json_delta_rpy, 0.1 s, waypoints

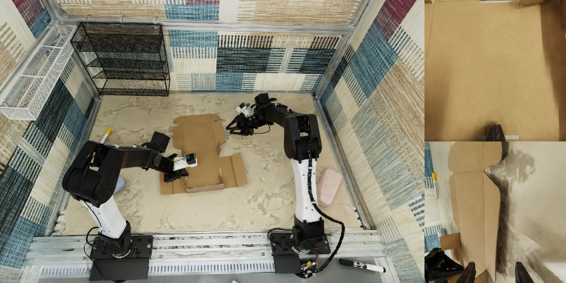R 485 -94 34, 6 82 -56, 5 -57 -82, 36. L 273 104 16, 7 -63 -77, -100 -8 -2, 0. Camera -163 27 882, 57 -3 -82, -2 -100 3

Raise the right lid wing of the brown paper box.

{"right": {"position": {"x": -4.3, "y": 3.7, "z": -3.4}, "rotation": {"roll": 0.9, "pitch": 1.2, "yaw": 0.7}, "grip": 0.40}, "left": {"position": {"x": -4.3, "y": -2.5, "z": -5.0}, "rotation": {"roll": 0.2, "pitch": 0.8, "yaw": -1.2}}}
